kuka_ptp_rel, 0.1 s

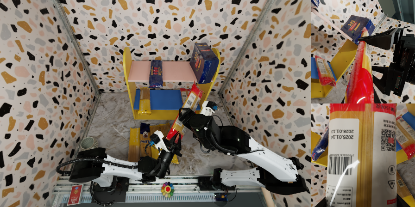R joints 66 67 87 -54 48 75, 225 -96 389, 90 21 -38, -12 -72 -68, 77. L joints -88 84 41 77 -53 -13, 149 -47 353, 82 -47 34, -57 -54 62, 19. Camera -126 59 880, 65 -2 -76, -1 -100 1

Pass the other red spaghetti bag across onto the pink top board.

R: PTP_REL {A1 -0.01, A2 0.01, A3 0.04, A4 -0.02, A5 -0.06, A6 0.01}
R: GRIP(42.2)
L: PTP_REL {A1 0.08, A2 -0.29, A3 -0.09, A4 -0.44, A5 0.20, A6 -0.05}
L: GRIP(0.0)
